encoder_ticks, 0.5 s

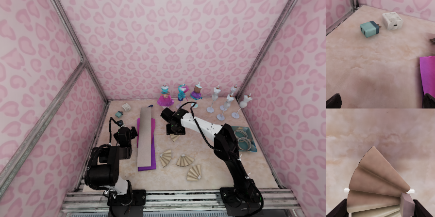R joints 46 130 115 -66 10 46, 352 21 79, 22 -1 -97, 0 -100 1, 70. L joints 2 90 24 38 -13 -11, 385 358 74, 84 26 -47, 34 -94 8, 93. Camera -105 90 878, 64 1 -77, -2 -100 -2
2576,3524,3356,1294,2162,2566,70,2076,3072,2322,2484,1901,1917,93

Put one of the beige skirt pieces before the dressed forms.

2533,3511,3306,1384,2175,2476,68,2076,3072,2322,2484,1901,1917,93
